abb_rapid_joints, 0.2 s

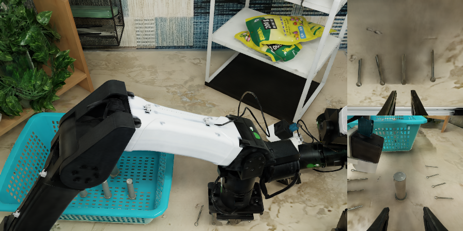R joints -8 102 35 -21 -69 -90, 248 -178 44, 11 93 -36, 99 -12 0, 50. L joints -75 126 98 -61 -1 -74, 111 -102 30, 0 0 -100, -1 -100 0, 23. Camera -244 0 713, 69 2 -72, 2 -100 -2
T_ROB_R: MoveAbsJ [-7.7,102.2,35.4,-21.4,-69.3,-89.8], vmax, fine, tool0;
T_ROB_R: g_MoveTo 50.2;
T_ROB_L: MoveAbsJ [-75.2,126.4,97.6,-60.7,-1.1,-74.5], vmax, fine, tool0;
T_ROB_L: g_MoveTo 23.1;

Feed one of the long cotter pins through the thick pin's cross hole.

T_ROB_R: g_MoveTo 50.0;
T_ROB_L: MoveAbsJ [-75.0,127.3,96.5,-59.0,-1.1,-74.3], vmax, fine, tool0;
T_ROB_L: g_MoveTo 21.7;
